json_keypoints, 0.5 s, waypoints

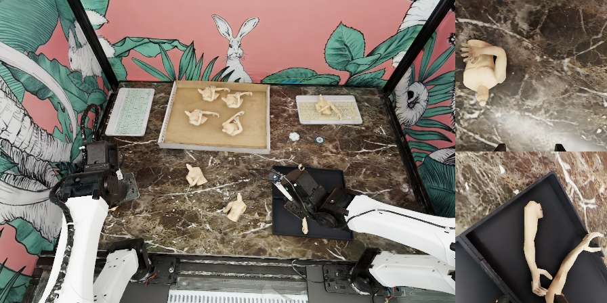R 228 -134 75, 60 8 -79, 68 -57 46, 29. L 171 353 139, 34 16 -93, 41 -91 -1, 33. Camera -119 46 831, 54 3 -84, 5 -100 -1
{"right": {"points": [156.3, -143.8, 170.7, 211.7, -119.9, 64.1, 245.3, -147.9, 86.6]}, "left": {"points": [130.6, 333.3, 250.6, 182.5, 328.5, 139.3, 160.5, 376.9, 139.7]}}

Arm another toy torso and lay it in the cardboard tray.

{"right": {"points": [156.3, -143.9, 170.6, 211.8, -120.1, 64.0, 245.1, -148.0, 86.4]}, "left": {"points": [101.8, 348.7, 222.2, 157.4, 363.2, 113.6, 130.7, 407.9, 118.5]}}
